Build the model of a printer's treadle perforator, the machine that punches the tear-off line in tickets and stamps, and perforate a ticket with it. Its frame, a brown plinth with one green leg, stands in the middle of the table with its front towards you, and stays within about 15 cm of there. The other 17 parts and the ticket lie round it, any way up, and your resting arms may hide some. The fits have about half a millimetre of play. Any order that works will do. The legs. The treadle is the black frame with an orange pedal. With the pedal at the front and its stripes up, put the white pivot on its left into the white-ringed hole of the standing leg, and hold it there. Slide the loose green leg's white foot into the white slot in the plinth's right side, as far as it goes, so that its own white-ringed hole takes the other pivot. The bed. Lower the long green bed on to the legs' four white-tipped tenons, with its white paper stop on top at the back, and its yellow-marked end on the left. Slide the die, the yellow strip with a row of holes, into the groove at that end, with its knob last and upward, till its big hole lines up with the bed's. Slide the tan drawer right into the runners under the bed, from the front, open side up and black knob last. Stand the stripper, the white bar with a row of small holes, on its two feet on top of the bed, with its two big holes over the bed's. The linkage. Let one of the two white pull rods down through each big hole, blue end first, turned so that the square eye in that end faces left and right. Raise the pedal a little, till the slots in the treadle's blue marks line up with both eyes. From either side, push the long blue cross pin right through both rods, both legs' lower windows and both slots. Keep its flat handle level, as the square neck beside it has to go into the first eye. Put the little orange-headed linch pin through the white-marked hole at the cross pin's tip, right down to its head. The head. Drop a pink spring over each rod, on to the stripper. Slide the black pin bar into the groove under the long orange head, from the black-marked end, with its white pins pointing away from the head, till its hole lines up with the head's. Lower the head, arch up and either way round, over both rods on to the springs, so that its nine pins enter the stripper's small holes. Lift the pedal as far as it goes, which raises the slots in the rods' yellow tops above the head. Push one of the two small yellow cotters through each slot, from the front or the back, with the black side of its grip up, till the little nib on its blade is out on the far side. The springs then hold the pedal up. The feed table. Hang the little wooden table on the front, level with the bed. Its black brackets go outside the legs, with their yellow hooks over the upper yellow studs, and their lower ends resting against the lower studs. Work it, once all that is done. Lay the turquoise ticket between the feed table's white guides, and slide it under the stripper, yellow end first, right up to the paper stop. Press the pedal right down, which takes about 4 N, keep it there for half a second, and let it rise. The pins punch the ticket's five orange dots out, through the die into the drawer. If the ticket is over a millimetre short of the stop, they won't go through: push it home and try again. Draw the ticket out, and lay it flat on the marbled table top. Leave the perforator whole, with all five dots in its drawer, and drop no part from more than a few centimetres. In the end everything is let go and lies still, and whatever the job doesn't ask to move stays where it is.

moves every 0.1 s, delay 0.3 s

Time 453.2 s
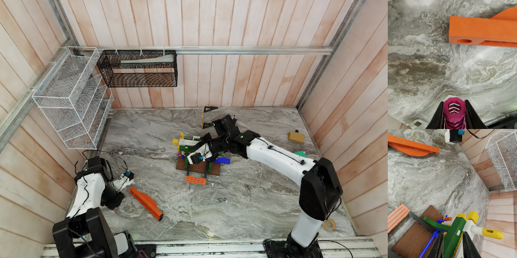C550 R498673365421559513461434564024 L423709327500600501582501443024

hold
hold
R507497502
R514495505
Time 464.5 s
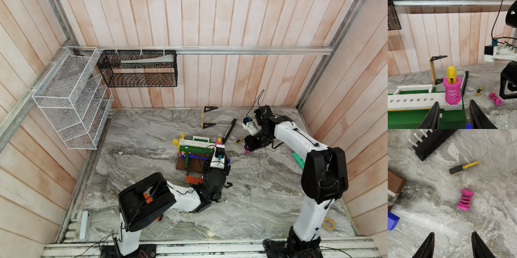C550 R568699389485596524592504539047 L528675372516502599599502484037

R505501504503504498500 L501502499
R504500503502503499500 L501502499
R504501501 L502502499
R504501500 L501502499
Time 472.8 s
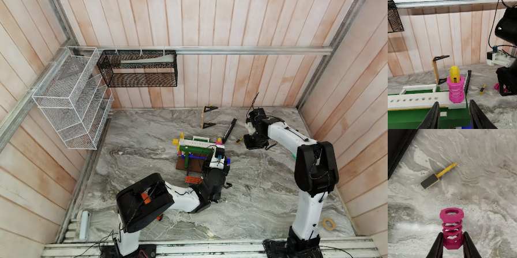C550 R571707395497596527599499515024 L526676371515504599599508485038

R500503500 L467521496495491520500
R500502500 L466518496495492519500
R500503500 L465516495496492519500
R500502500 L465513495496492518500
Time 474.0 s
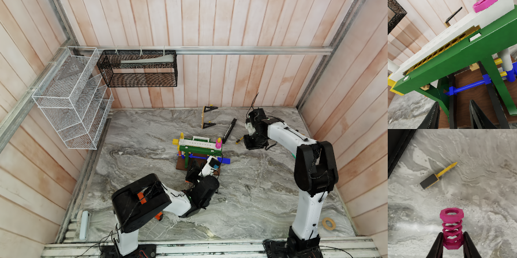C550 R571707395497596526599499515024 L506696369494522597581558492038

L462506491496493519500
L463505491496493519500
L463504491495493518500
L464503491495493518500
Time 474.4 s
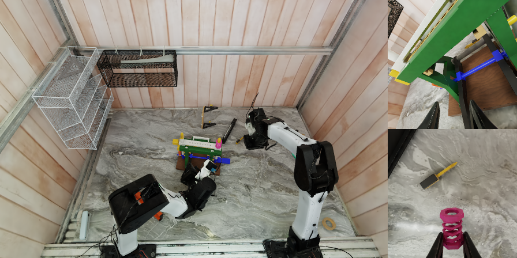C550 R571707395497596526599499515024 L499700367488525596570571490038

L464503491495493518500
L463504490495493519500
L462506489494494520500
L460505488493494521500
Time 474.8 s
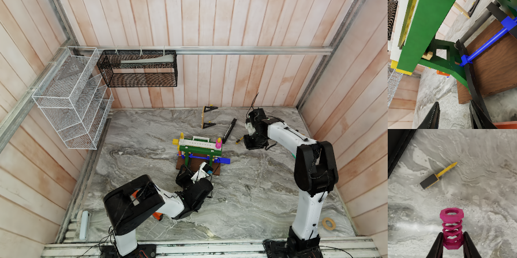C550 R571707395497596526599499515024 L492702365481528594557581487038

L460504487493494521500
L457504485490494524500
L454507482487495527500
L448508479483495530500
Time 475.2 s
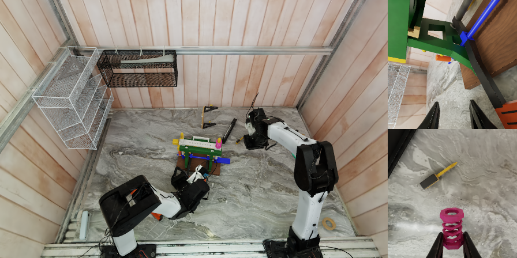C550 R571707395497596526599499515024 L485705363474532591543588481038

L445509476480496532500
L448518469470500527500
L453527462460504522500
L464516468462503508506
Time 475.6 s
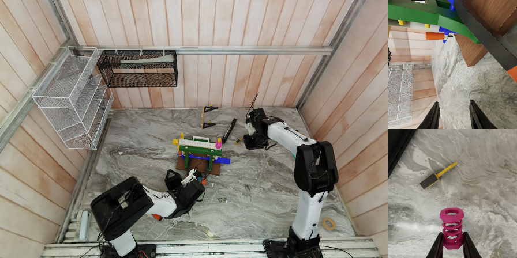C550 R571707395497596526599499515024 L475707360465537586523592470038

L473502477467501498506
L484495486479499495500
L492497489487500497500
L493506487491501502500
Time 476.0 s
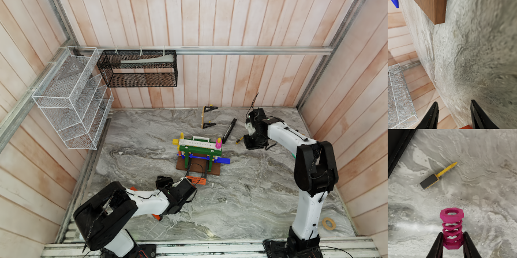C550 R571707395497596526599499515024 L463711353460556572509581442042

L491507488493500503500
L492503492497499503500
L492501494498499503500
L493500495
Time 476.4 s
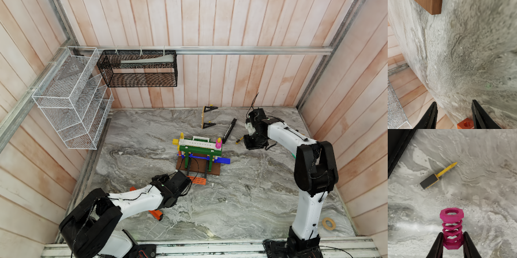C550 R571707395497596526599499515024 L462709352463567565514573432043

L495500497
L496499498
L497499499
L497499499
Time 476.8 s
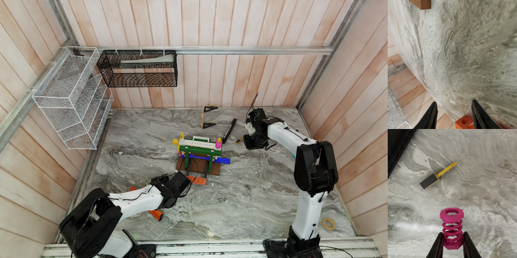C550 R571707395497596526599499515024 L461710350462568563512571430043

L498499500
L498499501
hold
L503490503499498492500
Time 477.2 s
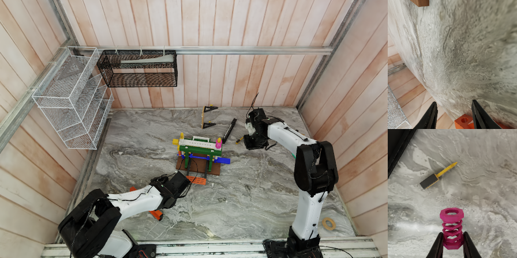C550 R571707395497596526599499515024 L461710350462568562512570430043

L507481506496496483500
L513469511497495476500
L521461516499496472500
L520463514500497474500
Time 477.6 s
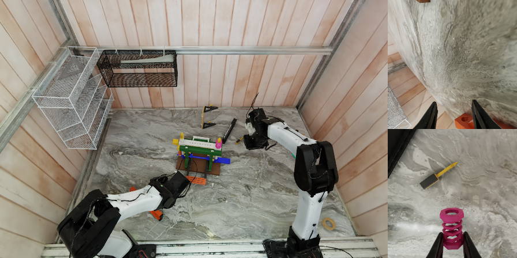C550 R571707395497596526599499515024 L460709350462569562514570430043

L515466510500497477500
L513473505498498480500
L515477502496500481500
L517480499495501481500
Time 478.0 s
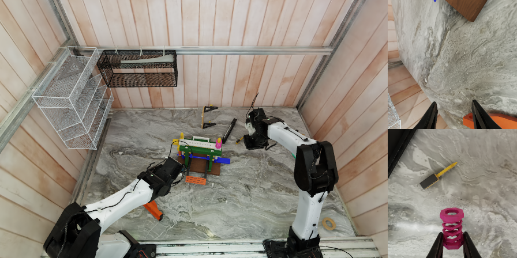C550 R571707395497596526599499515024 L462697355474575561536566434043

L519481498494502481500
L521480497494503480500
L523479497494503478500
L530479492491506474500
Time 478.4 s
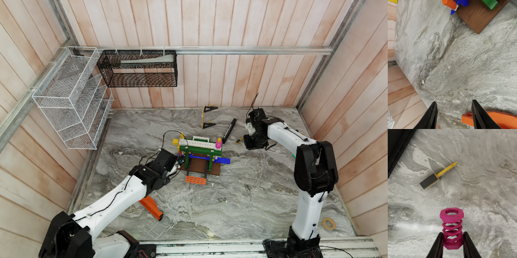C550 R571707395497596526599499515024 L464690355484579559548558434043

L537478486489508470500
R501501496498500499490 L543473477484509465505
R502502493497500499490 L547469469480510461505
R497494477491499499490 L549452470479509456500
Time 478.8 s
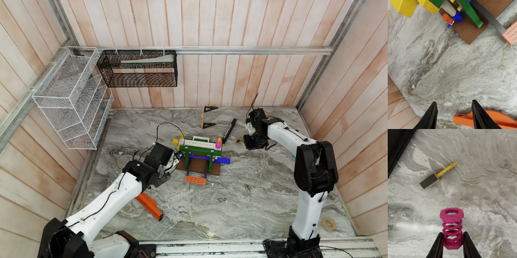C550 R571707395497596526599499515024 L468686354498585553557545431043

R491486461485498499490 L551438471479508451500
R478467457488498502490 L548428480482507451500
R467446462494498505490 L545426486483507453500
R459428469503500508490 L539438492481506459500
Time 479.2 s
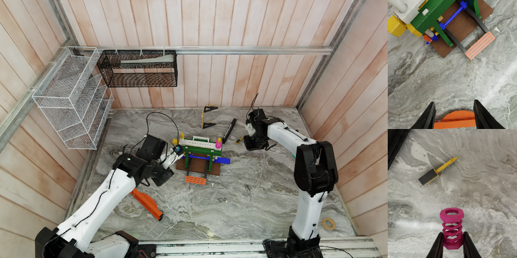C550 R571708392498598522599499515024 L477676348529588539565512425048

R456418473508502511490 L534451496479506463500
R461422465508509511490 L528467500477505468500
R466429457506515511490 L523475502477505472500
R460423474523517514490 L519482507478504476500
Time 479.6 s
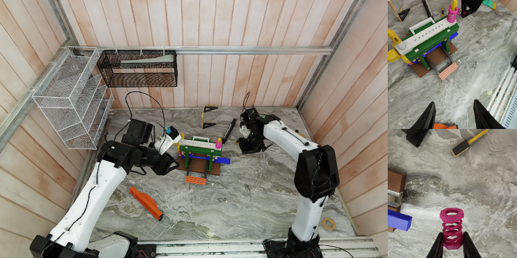C550 R560697381494599515598503519024 L486657347561574528564476427048

R451412497541516518490 L517486510480504478500
R433430490542504520490 L515492512481504479505
R419451477536492521490 L514495513481503479505
R423481471523489515490 L513500515481503480500
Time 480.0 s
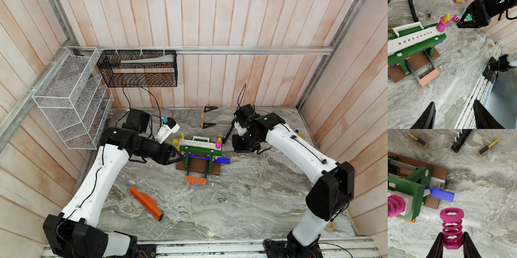C550 R545676371485594530598512512024 L490654350574566514558447438048

R432496473516491510490 L512503516482502481500
R447496485513495507490 L511503515484502482500
R455497491512497506490 L510502513485502482500
R462494498511498506490 L510493509491502484500
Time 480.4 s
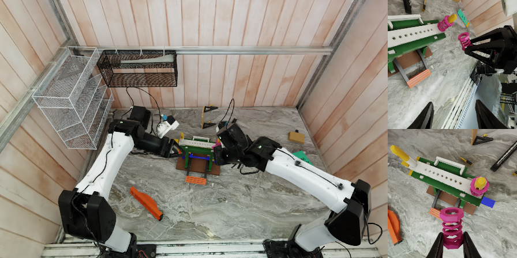C550 R521667358467580550593520529024 L491659355581559502553429453052

R467491501510499507490 L509487505496502486500
R478486506509501507490 L508482502499502488500
R486485509507502506490 L508482501501503489500
R493485509506502505490 L507483501501502489500
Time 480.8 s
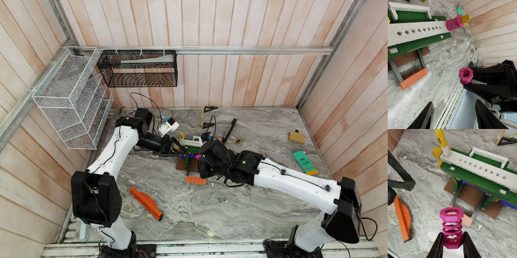C550 R507671351461576552590520538024 L492665359584553495548420465052

R495486509505502504490 L507484501501502490500
R495486508505502504490 L506487501501502491500
R495486508505502504490 L505489501501502493500
R495487507505502504490 L504493501500502494500
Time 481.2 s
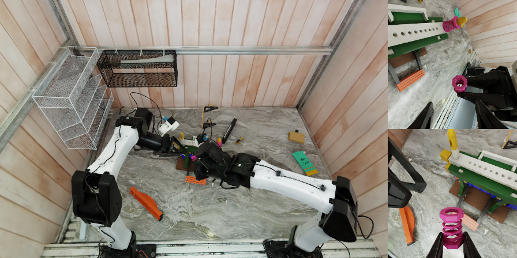C550 R504670351459574553589521540024 L493663359586551494546418465052

R496489506504501503490 L502497500500501496500
R497491504502501502490
R498494501
R499497500
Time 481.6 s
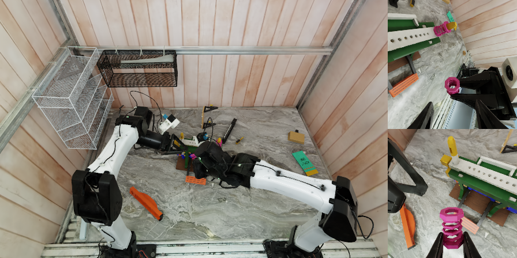C550 R504669352458572556590522539024 L494660360589545494540416464052

L500502499
R500502499 L500502499
R500502499 L500502499
R500502499 L500502499
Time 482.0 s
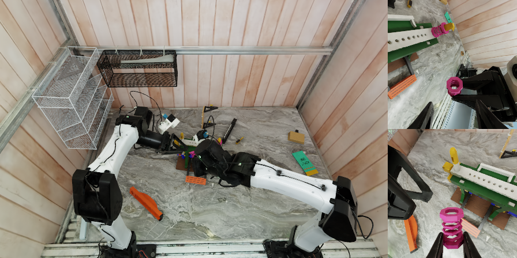C550 R503667353458570558589523539024 L494660360590544493539415464052

hold
hold
hold
hold
hold
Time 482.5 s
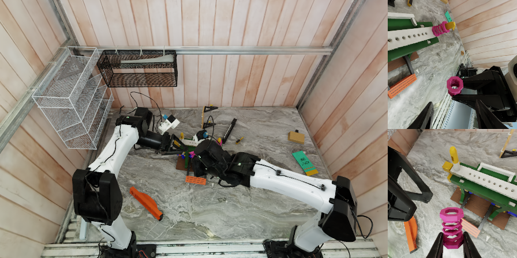C550 R503667353458570558590522538024 L494660359590544493539415465052

R501501499
L508501502
L514503505502499500500
L517503507
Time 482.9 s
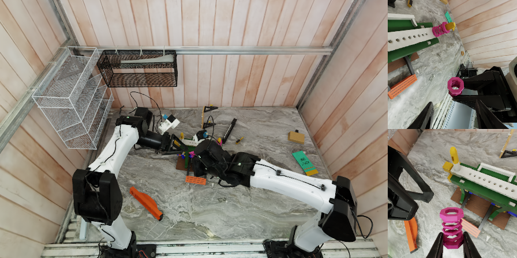C550 R503667353458570558590522538024 L494660360590544493539415464052

L514501506
L511500506503498500500
L510502504
L509502502
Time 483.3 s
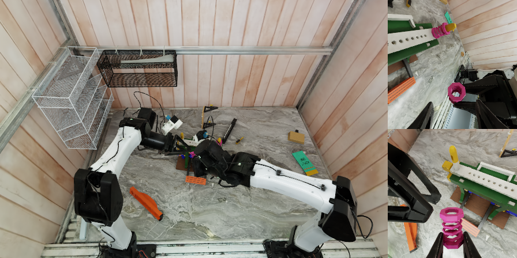C550 R503667353458570558590522538024 L498662360590543493538415465052

L508501501502500501500
L506502500501500502500
L506504497
L506505496500501502500
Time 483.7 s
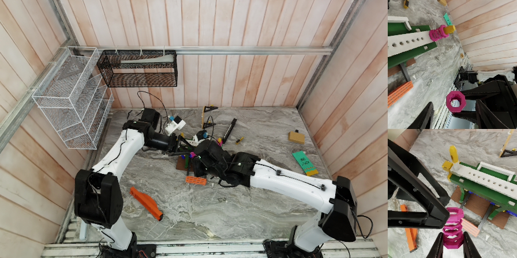C550 R503667353458570558590522538024 L501662360591542494537414464052

L505504497
L503501500
hold
hold
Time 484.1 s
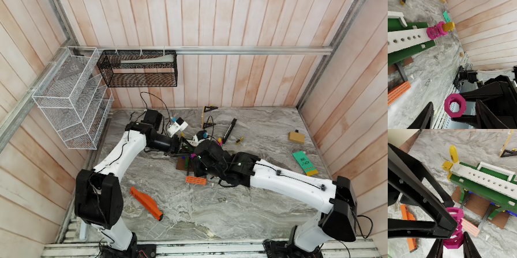C550 R503667353458570558590522538024 L502663359590542492537414465052

hold
L500501500501500502475
L500500500501500502475
L500500500501500501486
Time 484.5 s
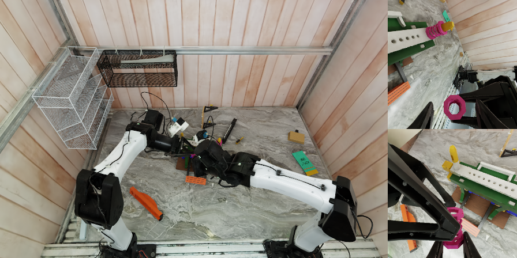C550 R503667353458570557590522538024 L503664359590542492537414465052

hold
hold
hold
hold
